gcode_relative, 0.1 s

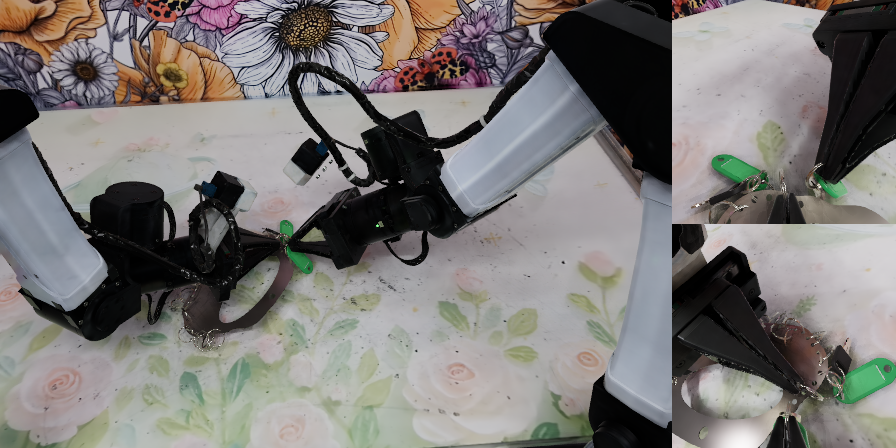R 297 -7 49, 17 84 -51, 88 -36 -30, 2. L 307 34 34, 45 -84 -32, -88 -48 4, 2. Camera -137 -39 512, 71 -3 -71, -6 -100 -2

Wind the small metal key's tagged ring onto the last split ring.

T1 G91 G1 X0.2 Y0.2 Z0.6 A0.0 B0.0 C0.0 S0.0
T2 G91 G1 X-0.6 Y0.0 Z0.0 A0.0 B0.0 C0.0 S0.0
